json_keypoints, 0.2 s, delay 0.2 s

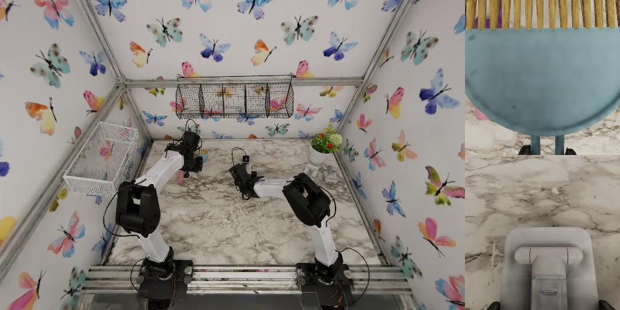R 429 -9 54, 80 -1 -60, -2 -100 0, 63. L 399 235 149, 42 4 -90, -2 -100 -6, 23. Camera -148 28 881, 65 3 -76, 3 -100 -2
{"right": {"points": [332.9, -7.4, 126.0, 429.6, 32.6, 54.2, 428.2, -50.2, 53.9]}, "left": {"points": [347.7, 230.0, 257.1, 398.3, 213.8, 147.4, 399.1, 256.8, 149.8]}}

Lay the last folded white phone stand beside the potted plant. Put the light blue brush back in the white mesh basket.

{"right": {"points": [345.0, -33.8, 139.4, 443.5, -27.9, 68.1, 437.3, -68.8, 68.1]}, "left": {"points": [315.3, 245.6, 328.3, 372.6, 246.6, 222.4, 372.8, 266.5, 224.5]}}
